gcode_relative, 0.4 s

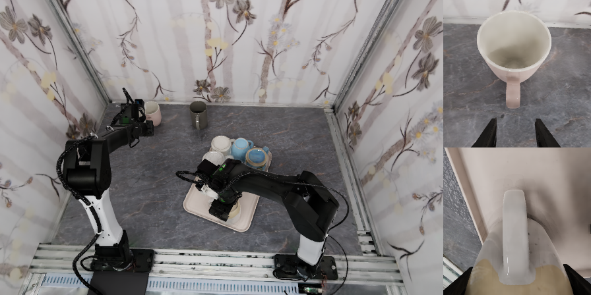R 181 -40 74, -1 -1 -100, 90 -44 0, 89. L 525 316 88, 69 -2 -72, 1 -100 4, 39. Camera -142 -36 921, 56 2 -83, 4 -100 0

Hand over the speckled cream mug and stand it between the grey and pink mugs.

T1 G91 G1 X39.9 Y62.8 Z63.9 A18.7 B-5.7 C5.5 S48.2
T2 G91 G1 X-15.0 Y-40.0 Z28.6 A-13.9 B0.9 C1.4 S45.5
